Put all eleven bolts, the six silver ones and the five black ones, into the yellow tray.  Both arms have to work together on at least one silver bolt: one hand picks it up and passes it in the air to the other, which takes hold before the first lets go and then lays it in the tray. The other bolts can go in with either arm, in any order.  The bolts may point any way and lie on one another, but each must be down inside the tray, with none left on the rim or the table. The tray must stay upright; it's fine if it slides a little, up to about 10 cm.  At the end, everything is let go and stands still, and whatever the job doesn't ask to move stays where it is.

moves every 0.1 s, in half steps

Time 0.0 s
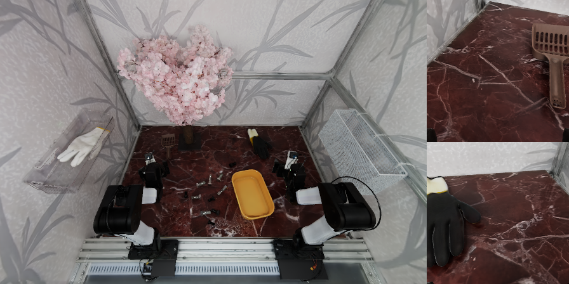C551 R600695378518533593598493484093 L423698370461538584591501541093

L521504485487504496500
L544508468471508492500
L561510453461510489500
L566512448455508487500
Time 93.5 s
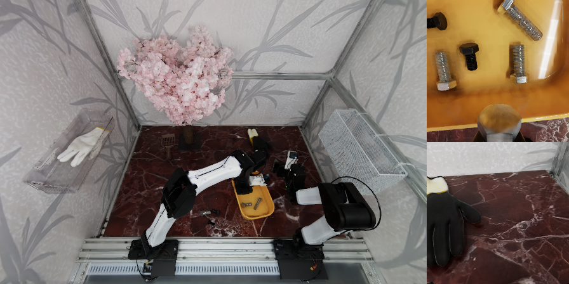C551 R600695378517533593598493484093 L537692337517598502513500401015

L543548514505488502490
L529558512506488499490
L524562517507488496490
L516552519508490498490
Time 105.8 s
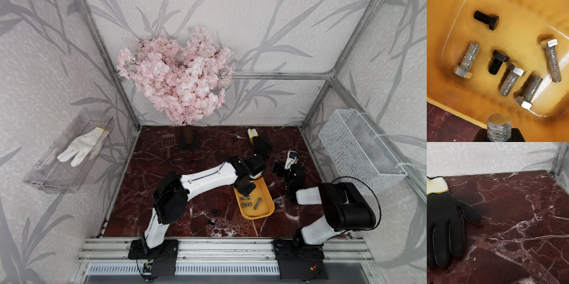C551 R600695378517533593598493484093 L537689338522595523565504424015

L567532538504472495490
L564542537504472495490
L557556532506472495490
L553562529508472494490
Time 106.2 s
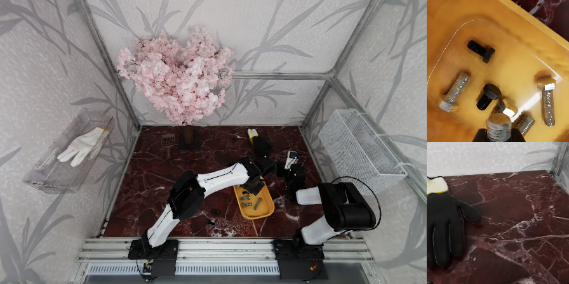C551 R600695378517533593598493484093 L546697342519595526574504433015

L548562527510474493490
L541542526509478491490
L531536525509482491490
L525528523509484491490
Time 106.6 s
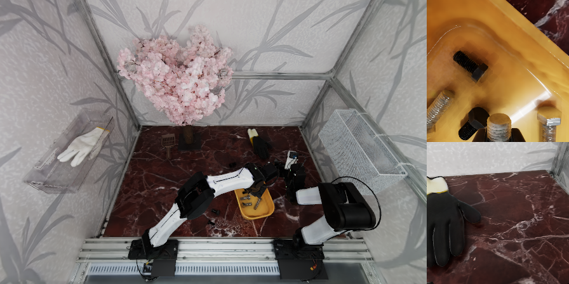C551 R600695378517533593598493484093 L550705342517594528579504439015

L523528522509486491490
L520534517508488494490
L514534513507490496490
L510532511507492496490
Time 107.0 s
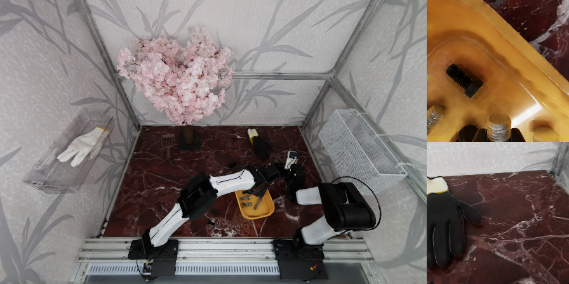C551 R600695378517533593598493484093 L553709344519593532583502444015

L505532511506494499490
L503532510506494499490
L500534509504496500490
L499534507
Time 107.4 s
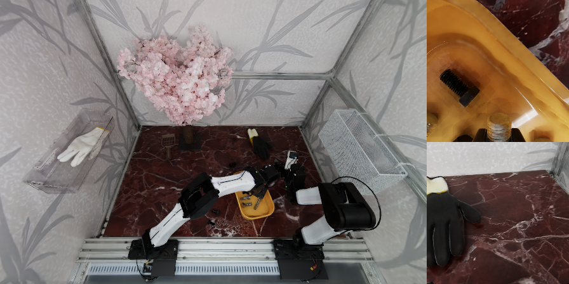C551 R600695378517533593598493484093 L554711344520592533584501446015

L496530506
L496526506
L496522505
L496518505
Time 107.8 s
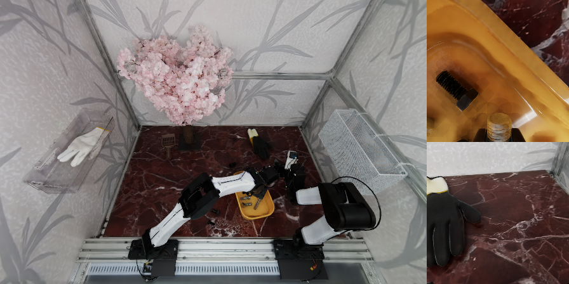C551 R600695378517533593598493484093 L555712344520592533584501446015

L496518505
L496518505
L496516505
L497512504
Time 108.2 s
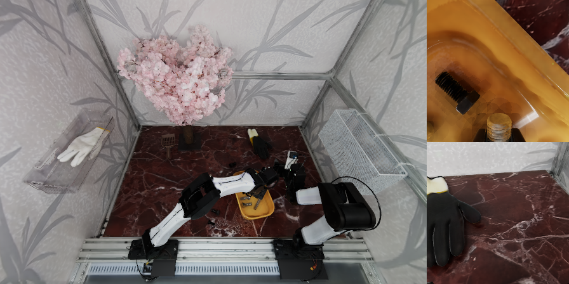C551 R600695378517533593598493484093 L554714345519592534584502446015

L499504503
hold
hold
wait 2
L495460498498496501514
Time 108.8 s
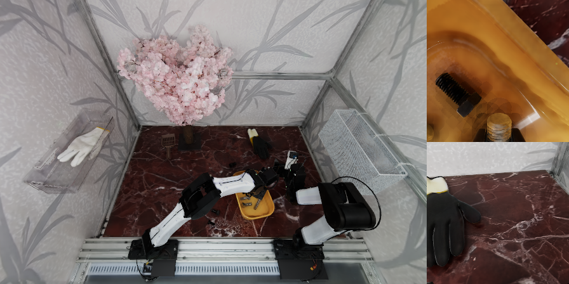C551 R600695378517533593598493484093 L554715345518592534584503447015

L488420499498494501512
L459386503495484503510
L429364507492476502500
L406376510490474503500
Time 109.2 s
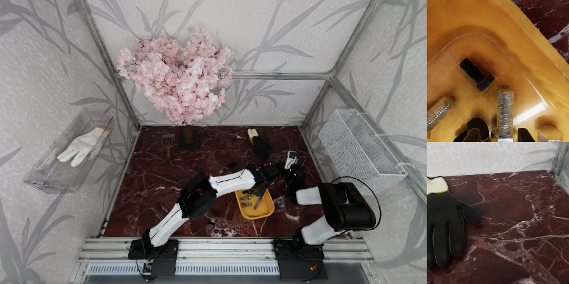C551 R600695378517533593598493484093 L550705344514593533587504451027

L397392519489474501500
L396416524489476501500
L415452510488482504500
L417472505487484505500
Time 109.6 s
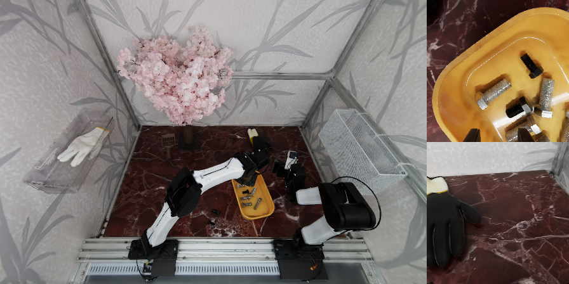C551 R600695378517533593598493484093 L537694350510594533593503463027

L416476503486486503500
L403472509487484500500
L421464512490484498500
L424466514491484496516
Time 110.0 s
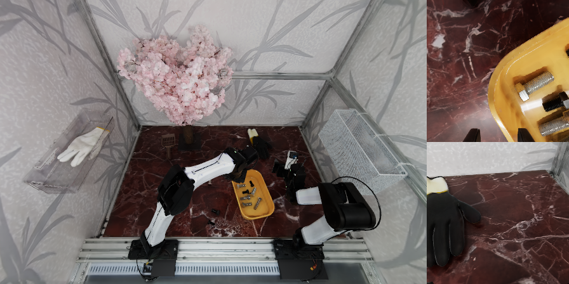C551 R600695378517533593598493484093 L525693352504596529596505471030

L425474512491486496516
L413484511488484499509
L428482512492488497500
L430486513492488497500
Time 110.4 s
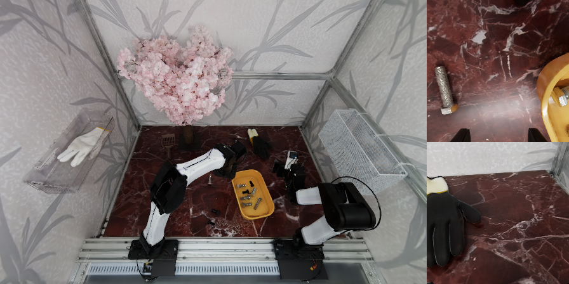C551 R600695378517533593598493484093 L513694356500597526598505480042

L430496509491488496500
L425502512491488496500
L437498512493490495500
L457504509495492494500
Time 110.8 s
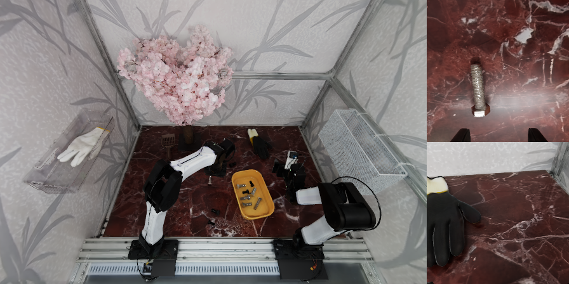C551 R600695378517533593598493484093 L502698358496598521599506489042

L477508503496496493500
L483512498497496495500
L486510498497496495500
L487508500497496495500
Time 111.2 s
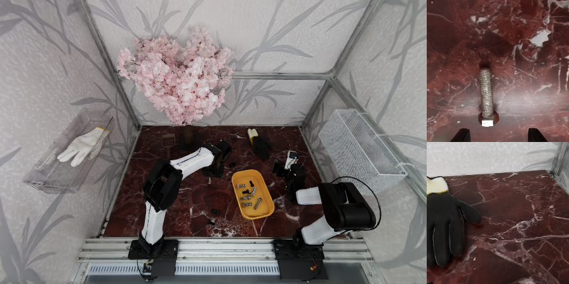C551 R600695378517533593598493484093 L500702359496598520599506491042

L487506500497496495500
L486506498495496496500
L487508497494496496500
L487508497494494496500
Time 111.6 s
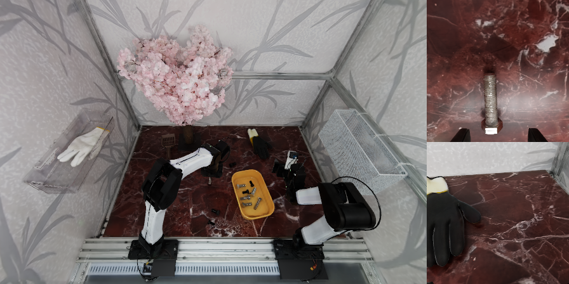C551 R600695378517533593598493484093 L499703360497598521600505492042

L487514496494494496500
L487514493492496497500
L488510490493496499500
L491506491493498499500
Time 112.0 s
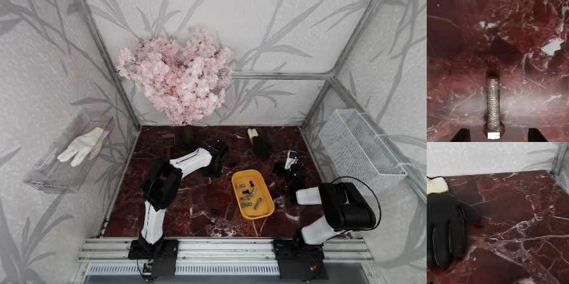C551 R600695378517533593598493484093 L498704360497598521600504494042

L493506490493498499500
L493504490493498499500
L491506491493498499500
L491504491493498499500
L494504492
L496502493
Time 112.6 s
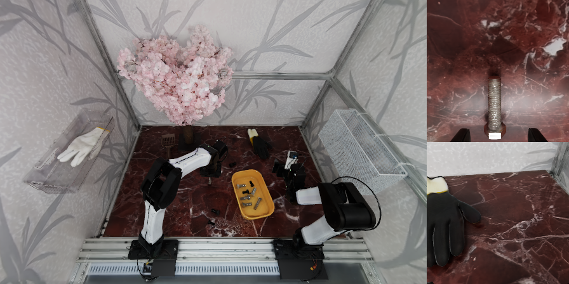C551 R600695378517533593598493484093 L497705360498598520600503495042

L499502494
L497502495
hold
hold
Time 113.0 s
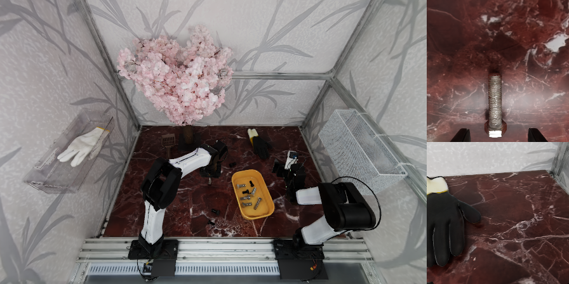C551 R600695378517533593598493484093 L497705359498598518600503495042

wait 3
L496514513
L492528524
L493530526
L496536522
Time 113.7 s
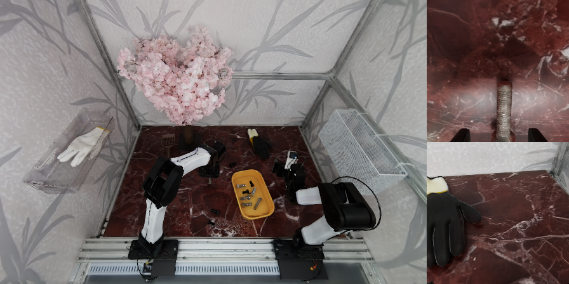C551 R600695378517533593598493484093 L495709361496599516600505497042

L505532518504504498500
L507530514505506497500
L507528514505506497500
L507524514504506498500
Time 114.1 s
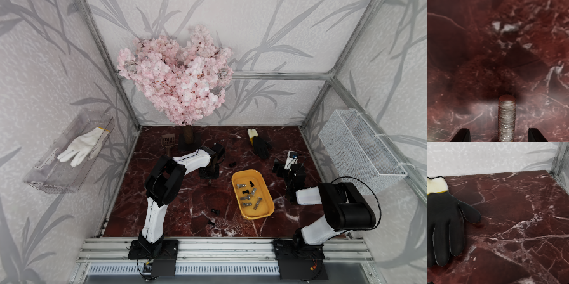C551 R600695378517533593598493484093 L495713361496599516600505497042

L508520516504504498500
L507514514504504498500
L506512515505504497500
L506510515505504497500
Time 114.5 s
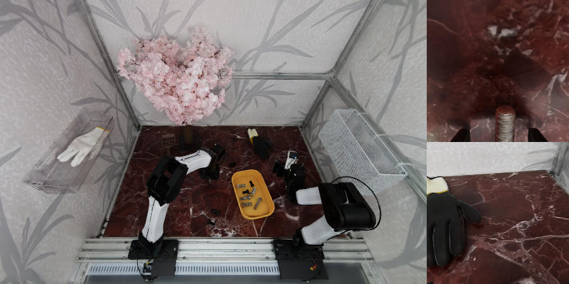C551 R600695378517533593598493484093 L496716362496599517600504496042

L506510515
L506508515
L506504512
L506500512
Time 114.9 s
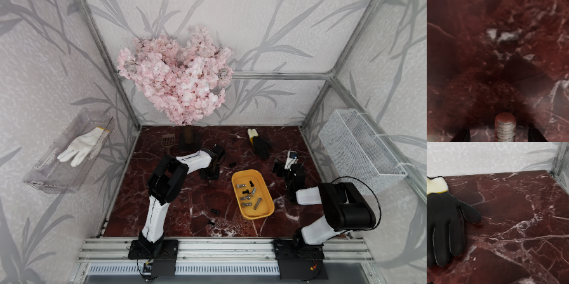C551 R600695378517533593598493484093 L496717362496599517600504496042

L506498512
L506498512
L506498512
L506498512
L503498510
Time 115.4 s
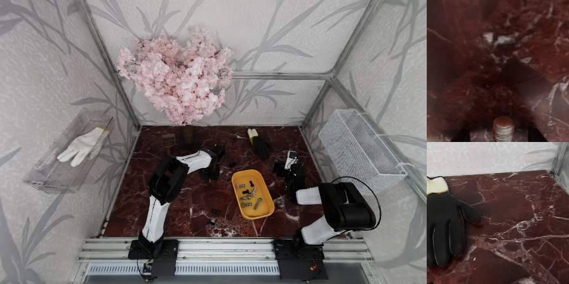C551 R600695378517533593598493484093 L496717363497598517600504495042

L505496509
L504496507
L503496505500500500486
L501498502500500500486
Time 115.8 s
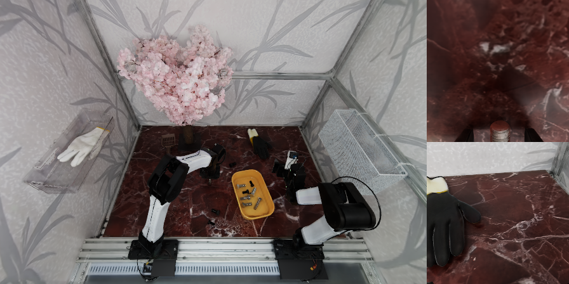C551 R600695378517533593598493484093 L496717364498598518600504495036

L499500498500500500492
L498502496
L497502495
L497502495
L497502495498500501472
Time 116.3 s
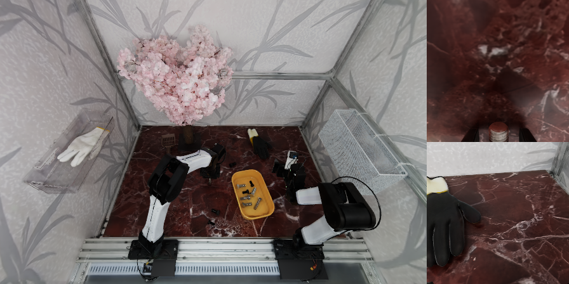C551 R600695378517533593598493484093 L497717365498598519600503494021

L495502496498500501472
L497502495498500501488
L498502496498500501488
L498502496498500501488
L498502496
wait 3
R479492486489492505460 L499472498500500496490
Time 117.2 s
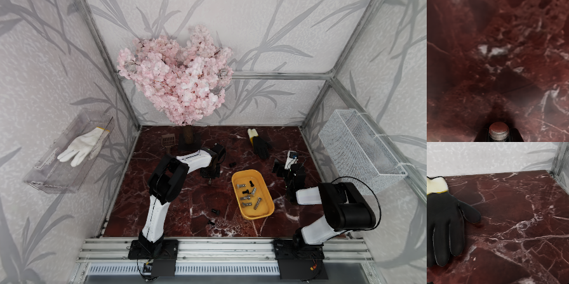C551 R600695378517534593598492484084 L497717365498598519600503494013

R457484473477484512460 L499442498503498492490
R459482474479486511469 L499440498503498492490
R447482471472480515491 L509420500507498478490
R441504463459478517495 L520408503513496464490
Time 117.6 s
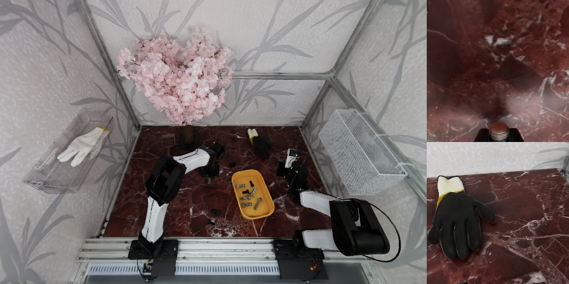C551 R595689375510540591600496491046 L496713363501599517600500495013

R430506451451474518500 L532404501516494453490
R422498445450472521500 L544404502519494445490
R422500441447472520500 L564410506522492442490
R424508436443472520500 L576416504523492439490
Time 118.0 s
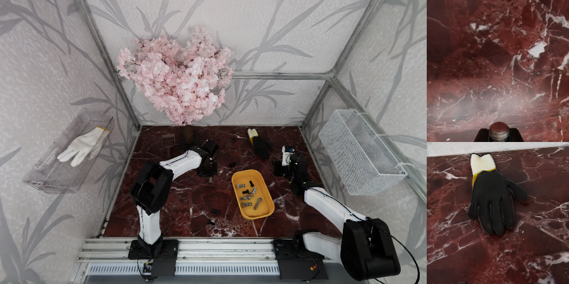C551 R584685370494556583600505505046 L498704360520595522598480498013

R424508431443470520500 L583422504522492437490
R424502427444470522500 L591422503523492436490
R422496428447472523500 L597422504525492435490
R421490426448472522500 L605420502526492433490
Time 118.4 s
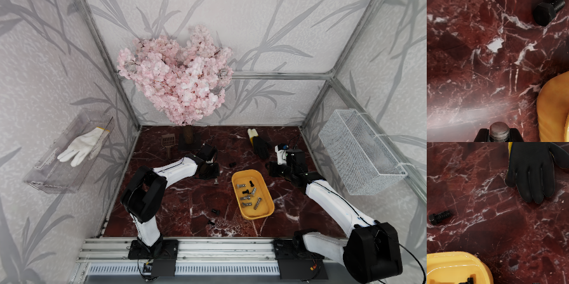C551 R573683363477571566597516516046 L506702357540587528591458501013

R420490428448472522500 L607418503528492432490
R422494428446472521500 L605414507527492430490
R422498428446472521500 L606408509529492429490
R422496428446472521500 L607400510530492426490
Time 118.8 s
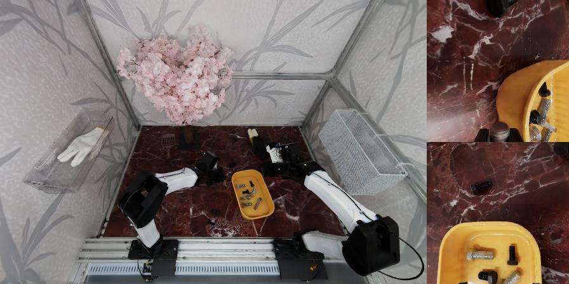C551 R561680355462580546592530524046 L517702354557574535579439502013

R445498441459480517500 L584402515528494441490
R450498447463480515500 L580398515526494442490
R454496450464482514500 L575402515525494444490
R448492455467482515500 L572410508524496447490
